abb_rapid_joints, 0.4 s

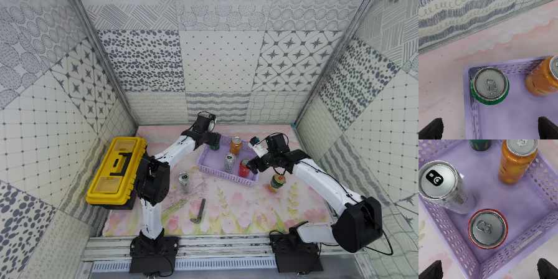R joints 19 77 62 -40 -8 -12, 326 -160 178, 47 33 -82, 57 -82 0, 86. L joints -29 112 93 -23 -1 1, 493 51 178, 64 -33 -69, -46 -89 0, 86. Camera -117 76 891, 63 -2 -77, -2 -100 1
T_ROB_R: MoveAbsJ [18.8,77.5,62.2,-40.1,-7.9,-12.3], vmax, fine, tool0;
T_ROB_R: g_MoveTo 86.4;
T_ROB_L: MoveAbsJ [-28.8,112.1,93.2,-22.9,-0.9,1.0], vmax, fine, tool0;
T_ROB_L: g_MoveTo 86.3;

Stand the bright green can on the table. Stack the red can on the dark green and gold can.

T_ROB_R: MoveAbsJ [19.1,77.1,61.9,-39.3,-7.6,-11.9], vmax, fine, tool0;
T_ROB_R: g_MoveTo 87.4;
T_ROB_L: MoveAbsJ [-29.2,114.6,95.0,-21.7,-1.2,0.4], vmax, fine, tool0;
T_ROB_L: g_MoveTo 87.0;
